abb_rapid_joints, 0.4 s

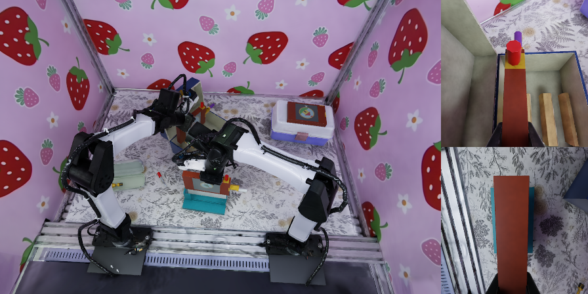R joints 61 96 92 -74 -5 -22, 158 6 200, 3 24 -97, 99 -12 0, 20. L joints -23 100 73 -16 7 11, 439 96 167, 62 -39 -68, -58 -81 -6, 20. Camera -194 -42 911, 56 1 -83, 4 -100 1
T_ROB_R: MoveAbsJ [61.1,95.7,91.8,-73.6,-5.3,-22.5], vmax, fine, tool0;
T_ROB_R: g_MoveTo 19.9;
T_ROB_L: MoveAbsJ [-22.6,99.7,73.2,-16.2,6.5,11.1], vmax, fine, tool0;
T_ROB_L: g_MoveTo 20.0;

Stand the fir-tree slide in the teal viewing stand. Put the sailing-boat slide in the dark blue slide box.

T_ROB_R: g_MoveTo 0.0;
T_ROB_L: MoveAbsJ [-21.6,99.6,70.0,-15.8,8.1,11.0], vmax, fine, tool0;
T_ROB_L: g_MoveTo 0.0;
